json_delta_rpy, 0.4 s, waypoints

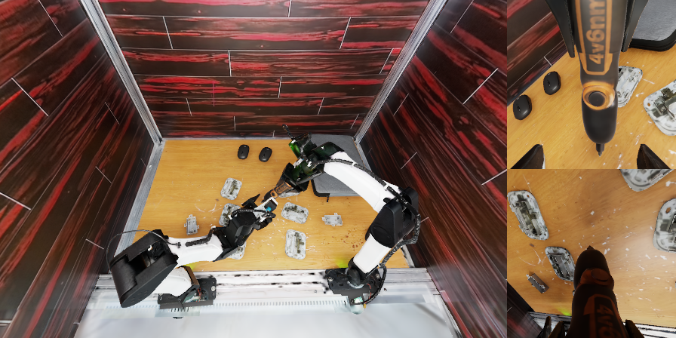R 305 -66 181, 7 45 -89, -49 -76 -42, 43. L 257 15 149, 79 -55 -28, -61 -65 -46, 65. Camera -109 90 862, 60 -5 -80, -7 -100 1

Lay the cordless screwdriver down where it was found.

{"right": {"position": {"x": -5.6, "y": 6.4, "z": 18.0}, "rotation": {"roll": 3.4, "pitch": -0.7, "yaw": 0.3}, "grip": 0.00}, "left": {"position": {"x": 0.4, "y": -0.2, "z": -0.8}, "rotation": {"roll": 0.1, "pitch": 0.2, "yaw": 0.1}, "grip": 0.73}}
